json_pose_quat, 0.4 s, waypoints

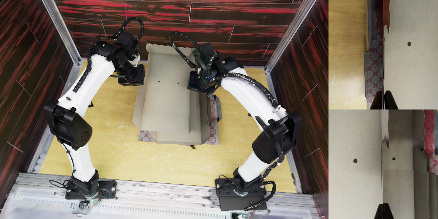R 350 -126 236, 43 20 -88, -10 -96 -27, 2. L 370 97 247, 26 -32 -91, -9 -95 31, 2. Camera -173 2 889, 54 0 -84, -2 -100 -1
{"right": {"position": [0.350, -0.126, 0.236], "rotation": [0.123, -0.967, 0.079, -0.210], "gripper": 0.002}, "left": {"position": [0.370, 0.097, 0.247], "rotation": [0.159, 0.978, -0.023, 0.135], "gripper": 0.002}}

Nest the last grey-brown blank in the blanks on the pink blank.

{"right": {"position": [0.356, -0.158, 0.232], "rotation": [0.123, -0.968, 0.074, -0.204], "gripper": 0.000}, "left": {"position": [0.377, 0.061, 0.239], "rotation": [0.146, 0.980, -0.020, 0.131], "gripper": 0.000}}
